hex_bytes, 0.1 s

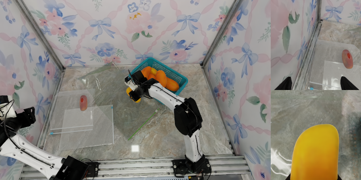R -16 821 499, -36 88 30, 70 5 71, 43. L -504 600 281, -23 54 81, 96 -1 28, 74. Camera 918, -1 84 55, 100 1 0

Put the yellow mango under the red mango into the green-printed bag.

7BE7FC87480D7FE7FB958800800800800800800320
